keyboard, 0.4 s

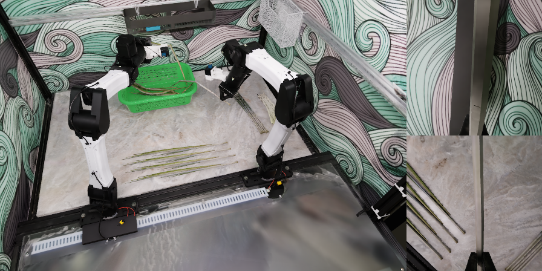R 82 723 832, -31 94 14, 48 4 87, 6. L -222 582 1017, 24 2 97, 6 100 -3, 3. Camera 929, 0 75 66, 100 0 0

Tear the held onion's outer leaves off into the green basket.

R> d46 f10 w7 e2 x2 L> a3 f10 w13 k4 q7 j2 x2
